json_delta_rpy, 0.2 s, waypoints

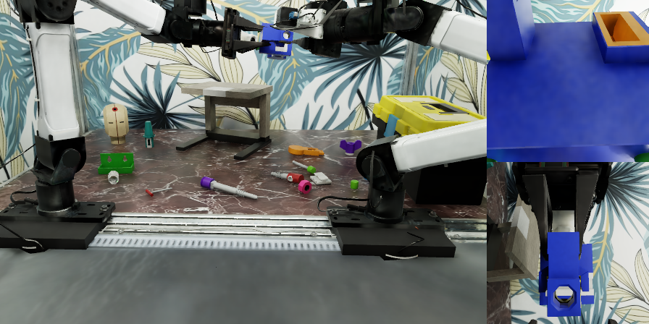R 173 -152 349, 80 59 -8, 17 -10 98, 41. L 237 -86 338, -22 -97 -4, 18 -8 98, 26. Camera -658 -73 354, 95 4 -32, 4 -100 0

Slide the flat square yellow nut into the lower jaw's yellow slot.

{"right": {"position": {"x": 3.0, "y": -10.2, "z": -6.5}, "rotation": {"roll": -1.0, "pitch": 0.9, "yaw": -3.1}, "grip": 0.44}, "left": {"position": {"x": -0.1, "y": 0.0, "z": 0.1}, "grip": 0.00}}
